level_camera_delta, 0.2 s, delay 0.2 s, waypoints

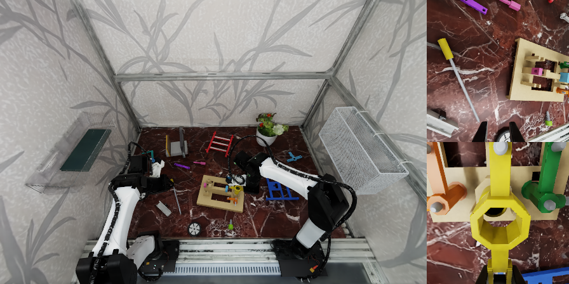R 163 796 357, 2 100 1, 20 -2 98, 18. L -205 720 348, 43 83 37, 89 -46 0, 19. Camera 888, -1 77 64, 100 1 0

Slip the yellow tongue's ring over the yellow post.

R495500498499499502485 L500500501501498500501
